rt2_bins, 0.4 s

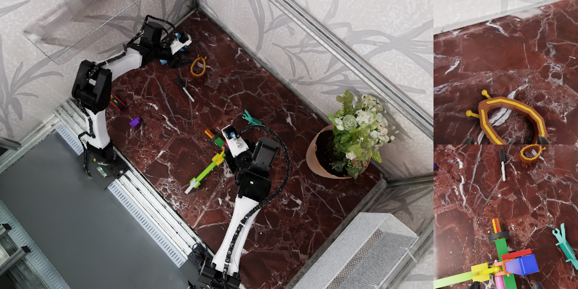R 351 -47 268, 19 70 -69, 97 -23 3, 36. L 521 363 93, 70 -44 -56, -47 -88 11, 44. Camera 179 -152 1166, 15 15 -98, 71 -70 0

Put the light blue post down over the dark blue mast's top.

0 128 128 128 128 128 128 157 129 158 120 138 135 148 132
